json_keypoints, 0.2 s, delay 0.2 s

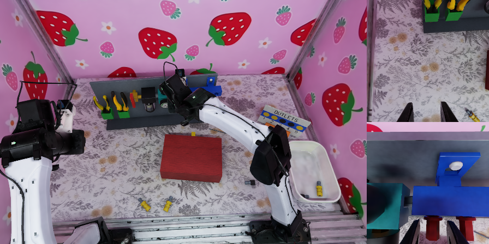R 454 19 195, 72 4 -69, 5 -100 0, 34. L 252 344 263, 49 0 -87, -1 -100 -1, 30. Camera -90 42 874, 55 -4 -84, -5 -100 1
{"right": {"points": [368.0, 14.1, 278.3, 452.8, 45.6, 195.1, 455.8, -8.0, 195.1]}, "left": {"points": [192.4, 343.7, 367.3, 251.4, 318.6, 262.8, 252.1, 368.5, 263.1]}}

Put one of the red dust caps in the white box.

{"right": {"points": [367.9, 14.2, 278.3, 453.0, 38.1, 194.8, 455.1, -1.0, 194.9]}, "left": {"points": [192.2, 343.7, 367.2, 251.3, 318.5, 262.7, 251.9, 368.5, 263.0]}}
